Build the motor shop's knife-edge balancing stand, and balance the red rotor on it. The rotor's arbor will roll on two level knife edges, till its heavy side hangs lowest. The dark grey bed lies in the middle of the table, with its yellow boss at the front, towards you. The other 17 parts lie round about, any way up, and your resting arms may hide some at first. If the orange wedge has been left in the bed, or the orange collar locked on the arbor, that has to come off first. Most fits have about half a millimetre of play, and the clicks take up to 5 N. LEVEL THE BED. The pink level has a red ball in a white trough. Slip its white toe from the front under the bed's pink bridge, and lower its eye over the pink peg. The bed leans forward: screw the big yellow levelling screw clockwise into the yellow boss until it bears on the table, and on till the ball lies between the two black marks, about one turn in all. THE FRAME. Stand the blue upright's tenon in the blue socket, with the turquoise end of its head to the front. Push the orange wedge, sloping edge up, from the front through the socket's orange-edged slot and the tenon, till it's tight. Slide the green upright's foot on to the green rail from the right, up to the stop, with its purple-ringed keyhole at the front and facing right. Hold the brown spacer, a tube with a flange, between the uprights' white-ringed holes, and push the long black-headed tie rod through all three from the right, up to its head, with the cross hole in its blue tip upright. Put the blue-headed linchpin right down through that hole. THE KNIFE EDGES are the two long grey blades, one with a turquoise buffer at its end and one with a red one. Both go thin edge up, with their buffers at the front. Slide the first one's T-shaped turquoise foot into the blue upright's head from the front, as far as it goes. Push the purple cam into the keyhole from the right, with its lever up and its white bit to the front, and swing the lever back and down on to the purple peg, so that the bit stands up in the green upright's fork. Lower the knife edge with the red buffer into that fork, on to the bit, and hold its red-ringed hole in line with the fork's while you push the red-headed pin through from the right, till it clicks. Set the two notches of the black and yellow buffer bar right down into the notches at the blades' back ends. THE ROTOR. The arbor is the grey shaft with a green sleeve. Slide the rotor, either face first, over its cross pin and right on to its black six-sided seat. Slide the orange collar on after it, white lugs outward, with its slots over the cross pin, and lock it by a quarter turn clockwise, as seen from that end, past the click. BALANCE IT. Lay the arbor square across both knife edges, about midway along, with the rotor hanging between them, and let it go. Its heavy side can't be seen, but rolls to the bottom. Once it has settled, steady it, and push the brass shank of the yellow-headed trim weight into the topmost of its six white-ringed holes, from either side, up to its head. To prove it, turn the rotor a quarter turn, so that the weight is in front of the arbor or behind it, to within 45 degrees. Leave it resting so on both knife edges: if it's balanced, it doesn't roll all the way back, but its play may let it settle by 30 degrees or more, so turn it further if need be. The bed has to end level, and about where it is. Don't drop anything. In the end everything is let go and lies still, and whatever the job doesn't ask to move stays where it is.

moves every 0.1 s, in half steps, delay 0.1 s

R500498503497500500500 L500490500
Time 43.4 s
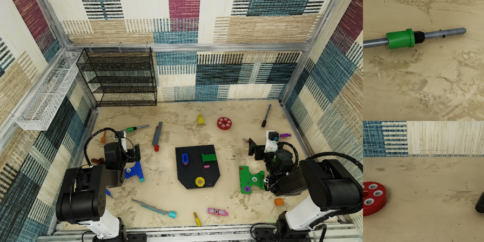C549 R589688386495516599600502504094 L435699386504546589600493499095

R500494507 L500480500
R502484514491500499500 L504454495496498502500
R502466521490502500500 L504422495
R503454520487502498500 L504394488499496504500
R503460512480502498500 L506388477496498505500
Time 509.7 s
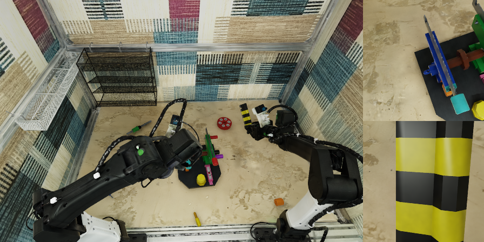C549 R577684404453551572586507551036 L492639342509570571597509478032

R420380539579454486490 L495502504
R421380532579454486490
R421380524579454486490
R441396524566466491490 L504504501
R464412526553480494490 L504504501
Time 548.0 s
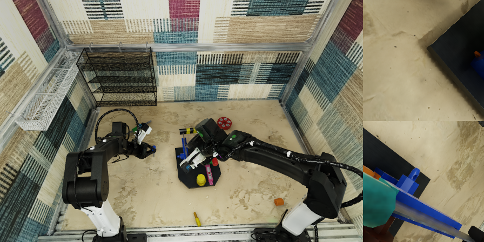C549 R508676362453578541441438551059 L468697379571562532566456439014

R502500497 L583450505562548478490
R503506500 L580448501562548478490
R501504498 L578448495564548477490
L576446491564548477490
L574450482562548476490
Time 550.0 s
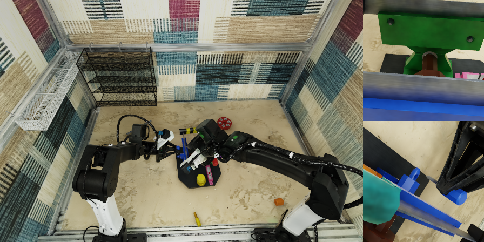C549 R509676361453578542441437550059 L495689374594531513515495401014

L508488496510506493490
L506490499509504494490
L503492500507502497490
L502496501
hold
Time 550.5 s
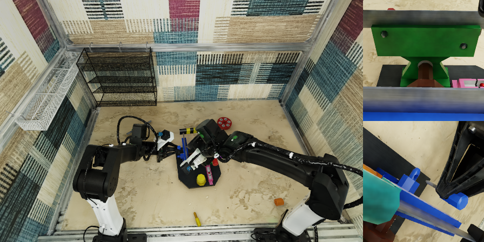C549 R509676361453578542441437550059 L496688373596527512512500401014

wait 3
L500502497498502499490
L501504496498504496490
L501510496
L502516497
L501514498
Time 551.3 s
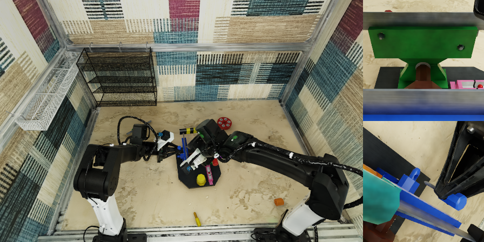C549 R509676361453578542441437550059 L497688372596526510511499401014

L500510500
L500508500
L500508500
L500506500
L500504500
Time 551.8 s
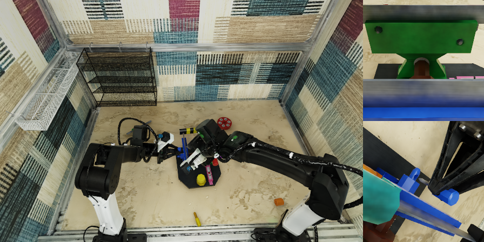C549 R509676361453578542441437550059 L497690372596525510510500401014

hold
hold
L500504500
L500506500498502499490
L500512500
L500514500
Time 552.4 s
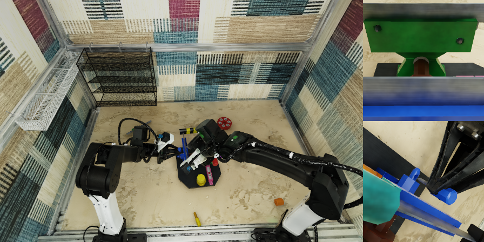C549 R509676361453578542441437550059 L497691372596525509510499400014

L499512502
L499510502
L499506502
L497504500
L497502500
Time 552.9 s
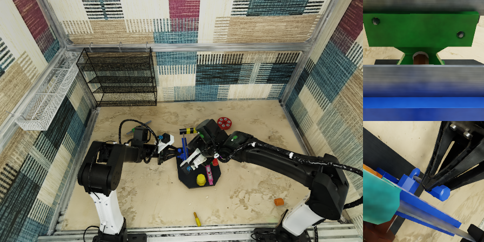C549 R509676361453578542441437550059 L497693372596525509509499400014

hold
L496502499500500500505
L491502499
L488504499
L488506496
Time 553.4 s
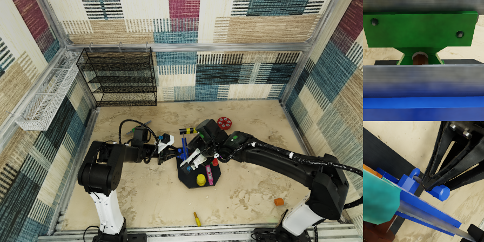C549 R509676361453578542441437550059 L497693372597525509509500400014

L487512498
L490518497
L491518499494498501500
L491524499492498501500
L491526499490496503500
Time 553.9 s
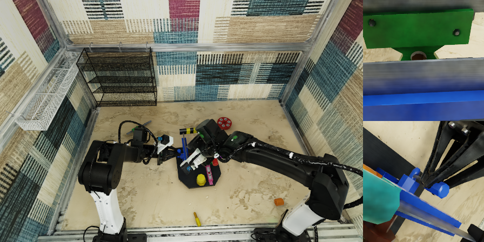C549 R509676361453578542441437550059 L497693372597523508507503400014

L491526499490496503500
L491524496490496503500
L491526496490496503500
L491526496488496503500
L491526496488494503500
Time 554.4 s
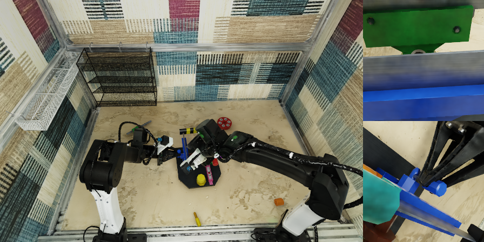C549 R509676361453578542441437550059 L497694372597522507506504400014

L492524497486494505500
L492524497486494505500
L491524499486494505500
L492522497486494505500
L492520497486494505500
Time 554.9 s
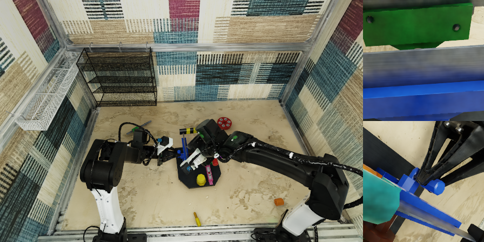C549 R509676361453578542441437550059 L497695372597522507506505400014

L492518497486494505500
L492516497488496503500
L492516497489496505500
L492514497489496505500
L492514497490496503500
L494514498492496504500
L492514497492496504500
L492514497490496503500
L492514497490496503500
L492514497490496503500
L492514497490496503500
L491514499490496500500
L488512499490496497500
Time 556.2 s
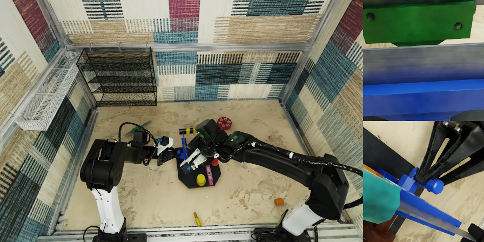C549 R509676361453578542441437550059 L497695372597522508507504400014

L486512499489496495500
L483510500490496493500
L483514500492496494500
L484520498492496497500
L484522498492496497500
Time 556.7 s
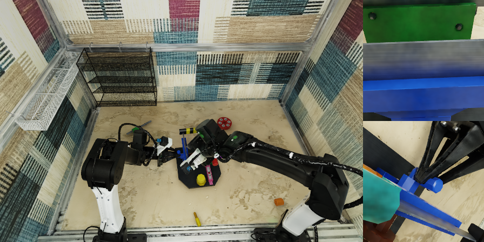C549 R509676361453578542441437550059 L496696372598520508508502400014

L484526498491496499500
L484522498490496500500
L484520498490496500500
L484520498489496502500
L484520498489496502500
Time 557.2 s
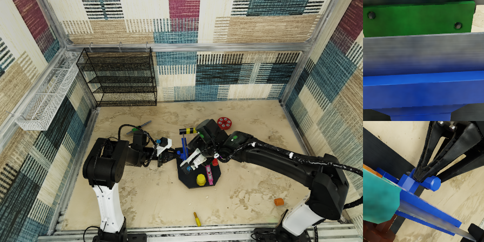C549 R509676361453578542441437550059 L496697372598518508507503400014

L484520498489494502500
L484518498490496503500
L484520498489496502500
L484520498489496502500
L484518501489494502500
L484518501490494503500
L483518500490496503500
L484520498489496502500
L484518501489496502500
L492510501494498501514
L500500503500500500500
L502498504502500501496
L510480510514502501490
L509474514518502498500
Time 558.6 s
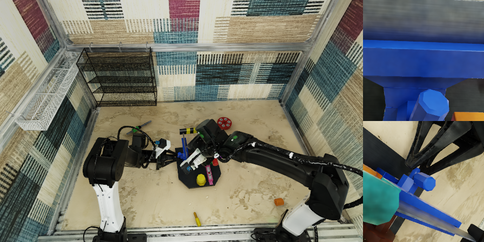C549 R509676361453578542441437550059 L494701371598520508509494401019

L511472513517504497500
L511472513517504497500
L511472513520504497500
L511472513517504497500
L509472511517504497500
L509474511517504497500
L506478509514502498500
L501482506511502498500
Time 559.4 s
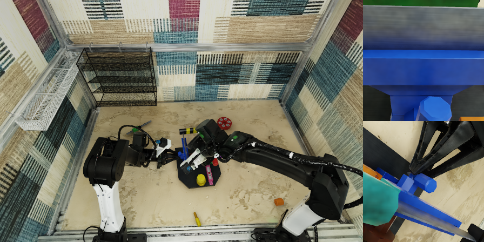C549 R509676361453578542441437550059 L495700372598520508509498400017

L500486503508500499500
L499490502
L500496500
hold
hold
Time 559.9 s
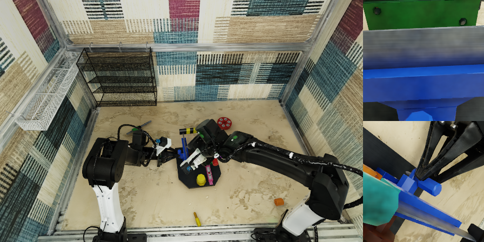C549 R509676361453578542441437550059 L496697373598519509508503400017

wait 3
L500502497
L500502497
hold
L500502497
L500502500497500500518
L499502502499500502518
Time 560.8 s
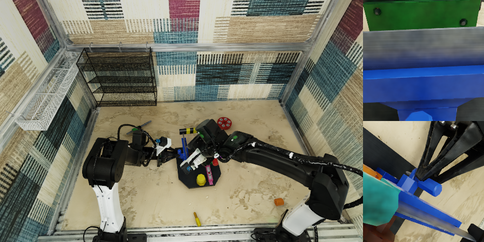C549 R509676361453578542441437550059 L496697373598519509509503400021

L499500502499500502510
hold
hold
hold
R506486509496504502535 L499496502502500501524
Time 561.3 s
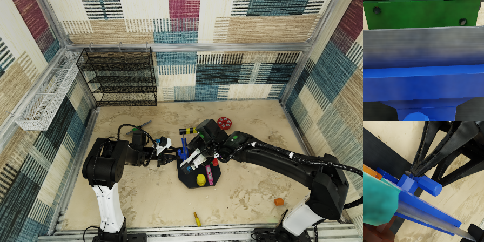C549 R509676361453578542441437550059 L496697373598519509509502400034

R510474517495506504535 L494492501504502501524
R528442533486516505518 L481490499504502501513
R543416546481522509500 L467490498
R563416560473532510500 L457492494494502498500
R572444557465534511500 L448492490485500497500
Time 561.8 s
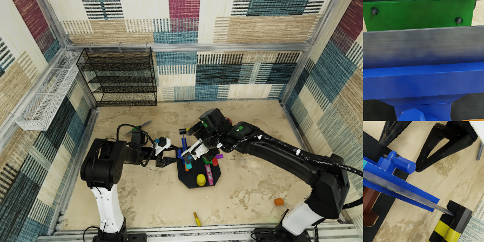C549 R512664367452576544448435556093 L493696373598521509508504400058

R577494561456536513500 L452490485471500496500
R576526565451538514500 L454486479456500496500
R577540571453540518500 L458480477447498494500
R575538574455540522500 L458476472442494495500
R577530571459540527500 L458488480442490502500
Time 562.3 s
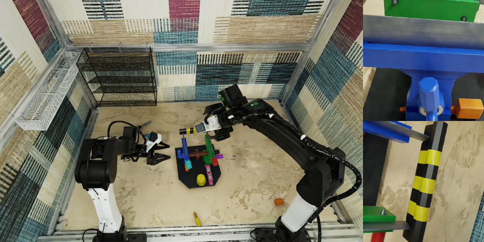C549 R528661384456580541473445579093 L484693374597523508511489401058

R579522572461542531500 L456496493446488510500
R587522568464542533500 L450510525460486525500
R591522565464542533500 L442530550469484539500
R596524562465540534500 L432550567474482550500
R599522561467540535500 L425564577475480556500
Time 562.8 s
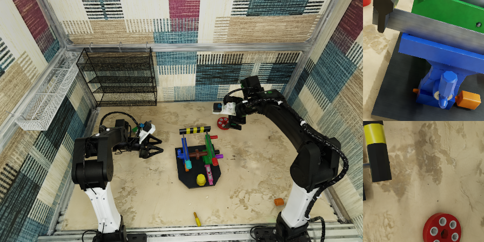C549 R548666401455580540508459591093 L475689380593534512521475406058

R607522560473540535500 L414568578475478558500
R612518563478540534500 L405564580477476560500
R601528568488536531500 L399560575478474561500
R585538574496532526500 L391556572480470559500
R542570568498522520500 L387550564479468556500
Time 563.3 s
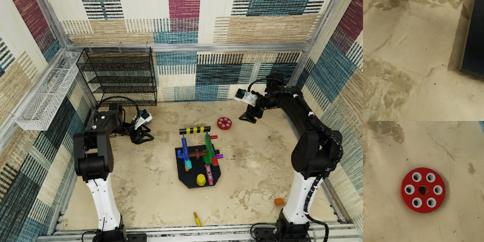C549 R572670415454577545541473587093 L461692399574563522540485410058

R510598561497514518500 L384546562480468555500
R482624542492506514500 L386540556484468550500
R472636529491502513500 L393536549484470546500
R467620515490500510500 L407534537486472537500
R467600508493500510500 L417532529488476531500
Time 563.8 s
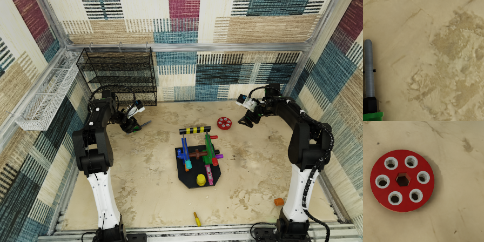C549 R575691423454576546551480584093 L443691413548581533556500417058

R475570504494500508500 L436534518486480522500
R482556502495500506500 L446534513488482516500
R489540502495500506500 L460536508487486511500
R492534497494498505500 L469536502490488507500
R492528494494498505500 L474536501489490505500
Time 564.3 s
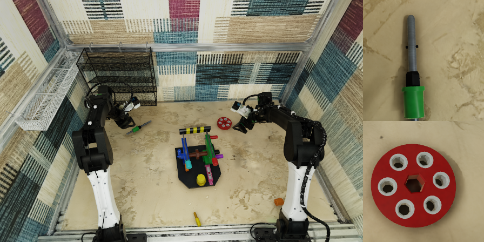C549 R572702424452575545552482584093 L435690417536586536562506422058

R493524493494498505500 L477536501489492505500
R493524493492498504500 L480536500490492503500
R491522491492498504500 L480534500490492503500
R491522491492498504500 L480534500490492503500
R493518493494498505500 L483532500490494503500
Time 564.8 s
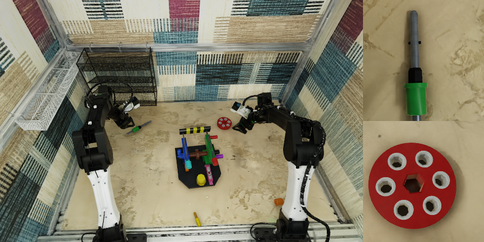C549 R572703424452575545552483584093 L434691417535587535563506422058

R493512493495498504500 L487520501493496503500
R496506495 L494506501
R498502496 L500496500
R498502496 L503494500
R501502496 L503496500
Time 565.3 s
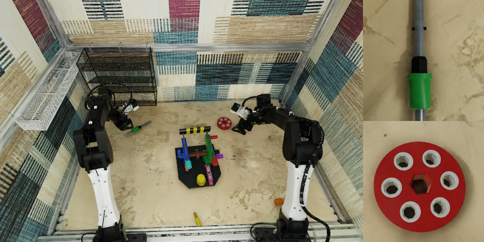C549 R571705424451575543551485585093 L432695417533589532565504424058

R501502496 L503496500
L503496500
L503496500
L502496501
L503496500
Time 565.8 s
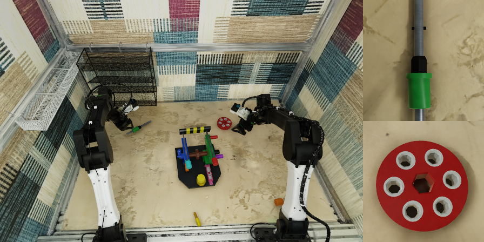C549 R571705423450576543551486585093 L432695417533589532565504424058

L503496500
L502496501
L502496501
L499490502505500494500
L496484502508498489500
L489492505515498479500
L484502506522498469500
L485522504522498469500
L491532509524500473500
L506522516523502482500
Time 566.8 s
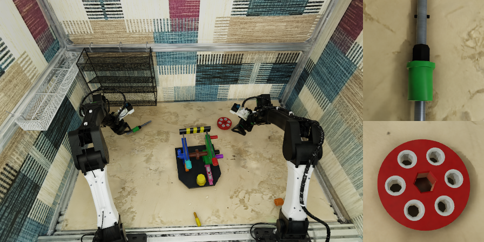C549 R571705423450576542551486585093 L428702415541584535568498426058

L515508521521504488500
L518496530520504492500
L521498530516502494500
L526514526512502494500
L531528525507502493500
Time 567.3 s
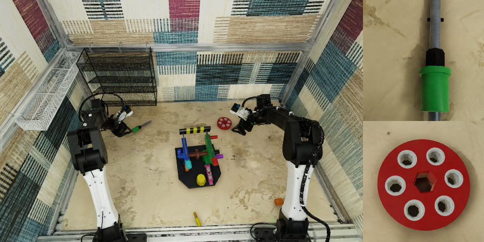C549 R571705423450576542551486585093 L428705418544579543568502427058

L539542521503504492500
L540554519500504493500
L537558514497504493500
L531554512497502493500
L523542509499502494500
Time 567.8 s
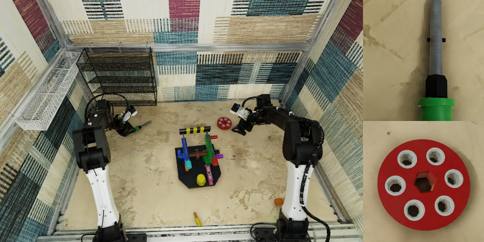C549 R571705423450576542551486585093 L433709422545578544567503426058

L520534507
L516530504
L515528503
L513530499498502496500
L512530497496502495500
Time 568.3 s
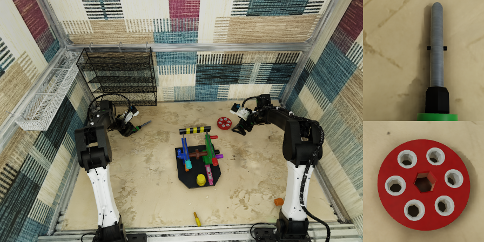C549 R571705423450576542551486585093 L434711424545578544568503426058

L512530497496502495500
L512528497498502496500
L512524497
L512514497
L507506500
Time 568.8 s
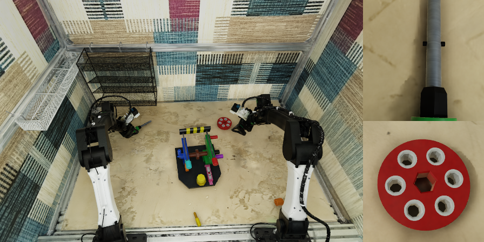C549 R571705423450576542551486585093 L435714423545578543567501426058

hold
hold
hold
hold
hold
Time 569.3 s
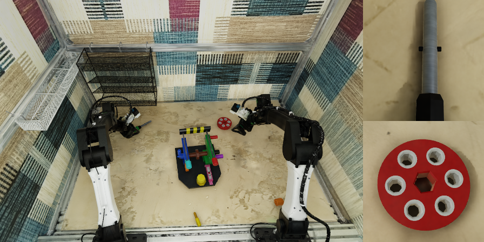C549 R571705423450576542551486585093 L436714424547577543567501426058

L500502497498500499460
L500502497498500499460
L500502497498500499469
L498500499498500499487
L498500499498500499488
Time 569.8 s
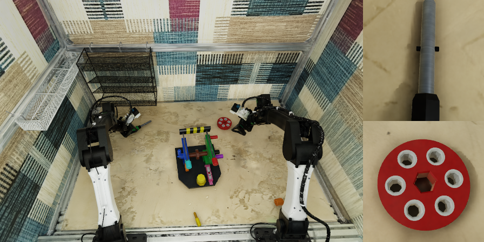C549 R571705423450576542551486585093 L436714423547577543567501426022

L500500497498500499488
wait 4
R498488503499502502500 L504496498
R495476504498504506500 L506492499499502502490
R485476511495510514500 L504484498
R476474520491516523500 L501474498
